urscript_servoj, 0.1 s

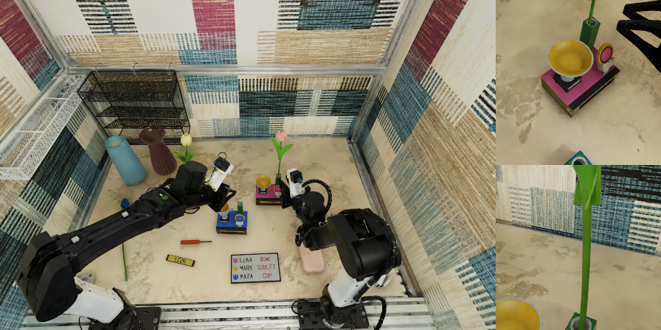R joints 12 95 22 67 -8 -2, 400 -196 148, 93 34 -11, 35 -94 2, 26. L joints -41 85 64 -14 7 -2, 321 -7 214, 50 -63 -59, -71 -69 12, 28. Camera -116 -60 887, 62 -1 -78, -3 -100 -1
servoj([0.2157, 1.6502, 0.3901, 1.1776, -0.1475, -0.0340]) # right
rq_move(182) # right
servoj([-0.7227, 1.4895, 1.1184, -0.2496, 0.1304, -0.0417]) # left
rq_move(179) # left

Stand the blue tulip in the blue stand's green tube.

servoj([0.1617, 1.5799, 0.3594, 1.1872, -0.2856, -0.0483]) # right
rq_move(178) # right
servoj([-0.6860, 1.4017, 1.0622, -0.3738, 0.1011, -0.0985]) # left
rq_move(178) # left
